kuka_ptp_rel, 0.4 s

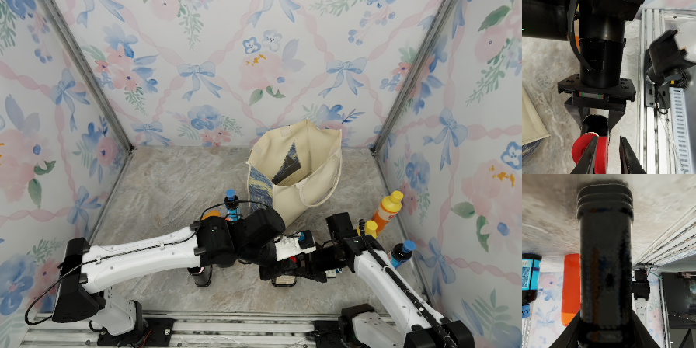R joints 12 60 34 -48 -51 111, 153 -140 115, 0 79 -61, -100 1 1, 36. L joints -70 93 84 -38 9 10, 128 -126 221, 8 -69 -72, -99 -11 0, 20. Camera -112 -52 856, 64 1 -77, 1 -100 0

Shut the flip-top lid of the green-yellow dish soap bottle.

R: PTP_REL {A1 0.06, A2 -0.40, A3 -0.05, A4 0.04, A5 0.09, A6 0.05}
R: GRIP(0.0)
L: PTP_REL {A1 2.33, A2 1.04, A3 2.05, A4 -1.84, A5 2.02, A6 2.28}
L: GRIP(92.2)
